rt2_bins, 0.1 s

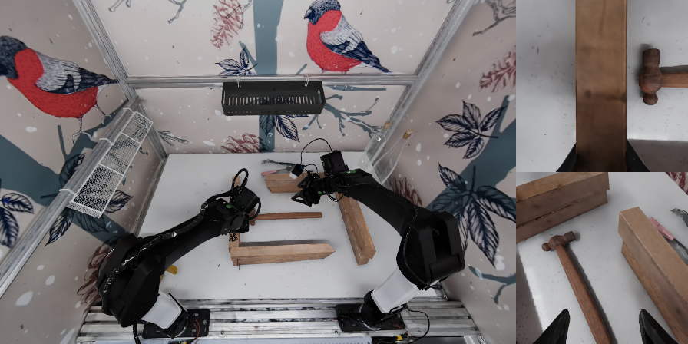R 388 -116 147, 31 61 -73, 88 -47 -1, 65. L 292 129 91, 38 8 -92, 1 -100 -8, 34. Camera -51 48 798, 64 -1 -77, -3 -100 -1

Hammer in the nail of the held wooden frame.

0 127 139 125 129 127 139 76 128 128 128 128 128 128 255
